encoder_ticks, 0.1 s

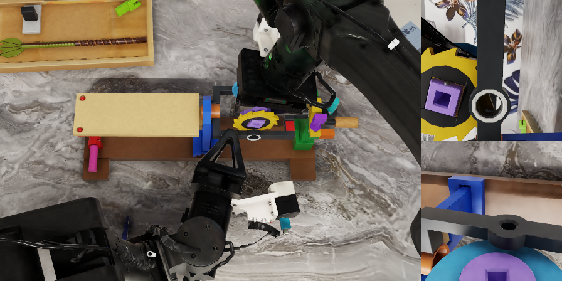R joints 29 111 99 -73 -14 28, 320 -83 138, -5 27 -96, 0 -96 -27, 40. L joints -69 121 41 78 -55 89, 277 -49 113, 97 -25 -1, -1 1 -100, 14. Camera -4 -6 834, 36 -2 -93, 1 -100 3
2379,3306,3170,1218,1886,2371,40,1258,3423,2515,2935,1419,3058,14

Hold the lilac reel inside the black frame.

2378,3314,3165,1229,1888,2370,0,1258,3423,2515,2935,1419,3058,0
